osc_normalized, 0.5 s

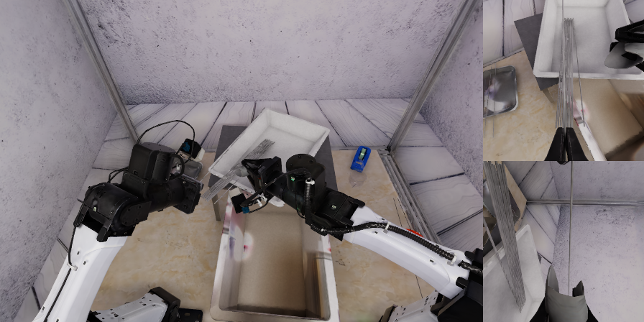R 292 87 378, 63 76 -16, 10 13 99, 21. L 226 203 372, 67 -33 -66, -43 -90 1, 2. Camera -150 43 883, 67 9 -74, 9 -100 -4

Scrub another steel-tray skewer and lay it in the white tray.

[0.000, 0.000, 0.002, 0.000, 0.000, 0.000, 0.62, -0.058, -0.102, 0.000, 0.002, -0.005, -0.116, 1.00]
